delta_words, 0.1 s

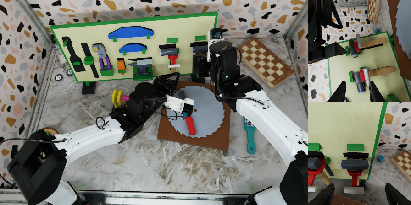R 146 622 474, -7 50 86, 100 1 7, 82. L 33 641 399, 60 22 77, -20 97 -12, 36. Camera 860, -5 90 44, 100 6 0

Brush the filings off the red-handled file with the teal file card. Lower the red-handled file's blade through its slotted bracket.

R right 50 down 19 near 57 tipnear 7 cw 2 tipright 2 close 11 L right 11 down 29 near 15 tipnear 7 cw 4 tipleft 20 open 9
